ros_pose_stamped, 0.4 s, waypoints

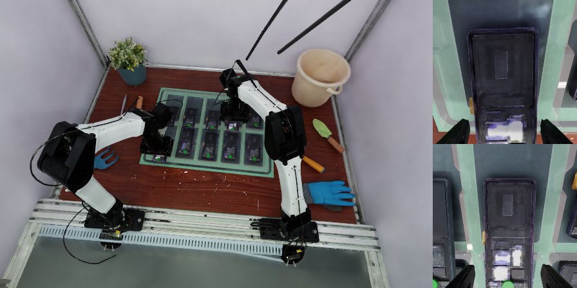R 415 -98 61, 9 0 -100, -4 -100 0, 63. L 257 186 40, 5 0 -100, -5 -100 0, 67. Camera -147 -45 872, 48 1 -88, 6 -100 2
right_pose: {position: {x: 0.4145, y: -0.0976, z: 0.0611}, orientation: {x: 0.999, y: -0.021, z: 0.047, w: 0.000}}
right_gripper: {position: 0.0626}
left_pose: {position: {x: 0.2566, y: 0.1856, z: 0.0404}, orientation: {x: 0.999, y: -0.025, z: 0.027, w: 0.002}}
left_gripper: {position: 0.0665}

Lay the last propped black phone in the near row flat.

right_pose: {position: {x: 0.4145, y: -0.0974, z: 0.0610}, orientation: {x: 0.999, y: -0.022, z: 0.046, w: 0.001}}
right_gripper: {position: 0.0623}
left_pose: {position: {x: 0.2566, y: 0.1856, z: 0.0384}, orientation: {x: 0.999, y: -0.025, z: 0.024, w: 0.003}}
left_gripper: {position: 0.0560}
